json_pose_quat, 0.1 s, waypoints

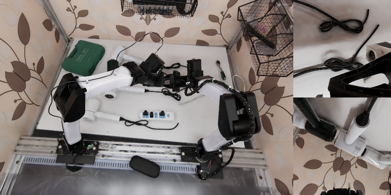R 332 -95 136, 22 86 -46, -89 -1 -45, 27. L 326 -84 148, 39 -45 -80, -21 -89 40, 34. Camera -131 -35 833, 47 2 -88, 5 -100 1
{"right": {"position": [0.332, -0.095, 0.136], "rotation": [0.478, -0.683, 0.515, 0.200], "gripper": 0.027}, "left": {"position": [0.326, -0.084, 0.148], "rotation": [0.225, 0.948, -0.057, 0.219], "gripper": 0.034}}

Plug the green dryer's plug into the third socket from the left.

{"right": {"position": [0.335, -0.094, 0.137], "rotation": [0.478, -0.685, 0.514, 0.194], "gripper": 0.016}, "left": {"position": [0.325, -0.084, 0.151], "rotation": [0.226, 0.948, -0.058, 0.218]}}
